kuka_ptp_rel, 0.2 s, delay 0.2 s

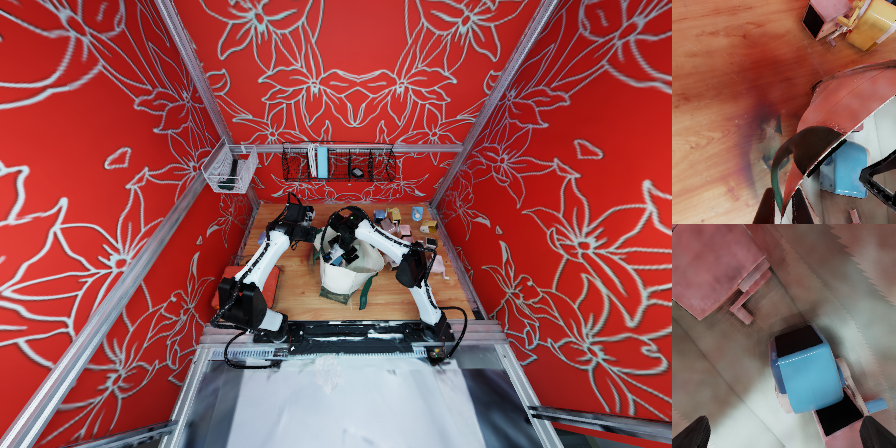R joints 48 129 124 -80 -9 -82, 286 52 122, -5 19 -98, 76 64 9, 91. L joints -14 82 74 -46 8 -1, 354 181 198, 51 -29 -81, -32 -94 14, 10. Camera -149 80 879, 64 -1 -77, -1 -100 1

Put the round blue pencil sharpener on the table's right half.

R: PTP_REL {A1 -0.07, A2 0.42, A3 0.26, A4 0.12, A5 -0.29, A6 -0.81}
R: GRIP(91.6)
L: GRIP(0.0)
